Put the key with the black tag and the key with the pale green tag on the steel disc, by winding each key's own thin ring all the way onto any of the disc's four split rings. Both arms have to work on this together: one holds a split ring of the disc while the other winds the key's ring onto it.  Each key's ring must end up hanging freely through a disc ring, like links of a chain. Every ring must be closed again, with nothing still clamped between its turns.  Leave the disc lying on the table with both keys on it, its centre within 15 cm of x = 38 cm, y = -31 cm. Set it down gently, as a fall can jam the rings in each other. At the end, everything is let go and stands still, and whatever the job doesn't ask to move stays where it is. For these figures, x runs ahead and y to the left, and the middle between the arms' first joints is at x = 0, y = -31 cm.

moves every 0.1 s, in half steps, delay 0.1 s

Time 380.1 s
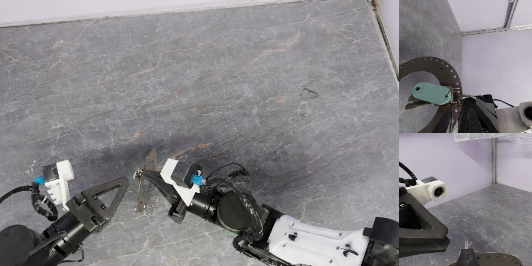C570 R478639282408504540540514591002 L469640280567515573522402500013

L500496502
L500496502
L500496502
L500494502
L500494500
L500494500
L500496502
hold
hold
L500494500
L500494500
L500496502
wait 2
L500494500
L472486501
L444480501
R505500527504506498499 L424474499
R509500553506512497499 L429478489498510500500
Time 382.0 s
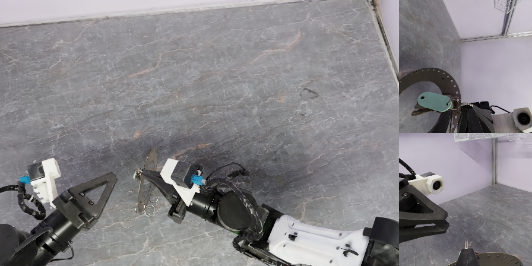C570 R478639282408504540540514591002 L461637282563513577522402498013

R511500573509518495499 L440488480494516499500
R510498585509520495499 L444492478492520499500
R506504587509520493499 L474502477490520497500
R506516587507520489499 L500508478490520495500
R506522587507520487499 L520514478492518495500
